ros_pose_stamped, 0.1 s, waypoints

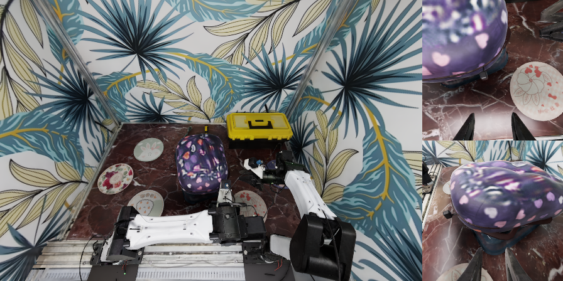R 264 -204 174, 25 87 -43, 96 -27 1, 27. L 142 -114 181, 63 -2 -77, -7 -100 -3, 40. Camera -38 -61 799, 62 -2 -78, -1 -100 1
right_pose: {position: {x: 0.2638, y: -0.2038, z: 0.1743}, orientation: {x: -0.674, y: -0.512, z: -0.427, w: 0.318}}
right_gripper: {position: 0.0272}
left_pose: {position: {x: 0.1418, y: -0.1139, z: 0.1815}, orientation: {x: -0.941, y: 0.036, z: -0.338, w: 0.001}}
left_gripper: {position: 0.0403}

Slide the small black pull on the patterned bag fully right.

right_pose: {position: {x: 0.2624, y: -0.2041, z: 0.1751}, orientation: {x: -0.677, y: -0.504, z: -0.423, w: 0.329}}
right_gripper: {position: 0.0280}
left_pose: {position: {x: 0.1516, y: -0.1021, z: 0.1960}, orientation: {x: -0.941, y: 0.012, z: -0.337, w: -0.002}}
left_gripper: {position: 0.0405}
